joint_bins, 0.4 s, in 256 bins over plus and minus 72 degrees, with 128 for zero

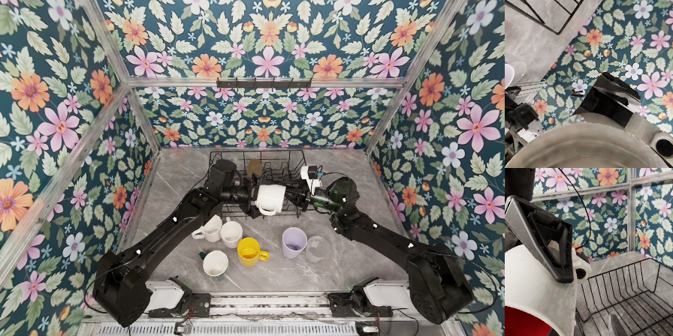R joints 24 76 39 40 -47 10, 296 -41 286, 32 95 2, 94 -32 -14, 30. L joints -31 76 63 -15 43 -107, 263 5 286, 18 -91 -36, 64 -17 75, 84. Camera -122 65 899, 63 -1 -77, 0 -100 0

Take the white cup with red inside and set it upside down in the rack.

120 115 125 106 122 128 80 140 128 130 119 135 143 115
